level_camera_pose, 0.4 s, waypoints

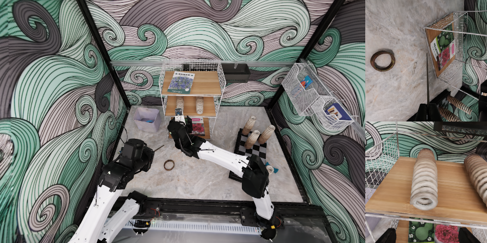R -21 619 504, -2 22 98, 100 -9 4, 65. L -160 651 319, 25 71 66, 24 -70 67, 3. Camera 897, -2 79 62, 100 2 0
R495655376498522598600491504065 L460663330525571566524430567003

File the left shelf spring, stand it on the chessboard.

R493653378498518598600498502066 L460663330525571566524430567000
